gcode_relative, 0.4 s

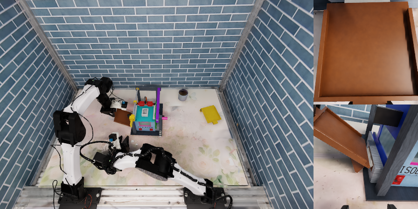R 282 116 68, 97 -18 -19, -13 -97 22, 39. L 425 193 117, -1 -16 -99, -100 5 0, 30. Camera -120 -86 875, 63 1 -78, 0 -100 -2

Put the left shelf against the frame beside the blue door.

T1 G91 G1 X0.0 Y0.0 Z0.0 A0.0 B0.0 C0.0 S39.8
T2 G91 G1 X-1.3 Y1.1 Z-1.6 A0.0 B0.0 C0.0 S0.0
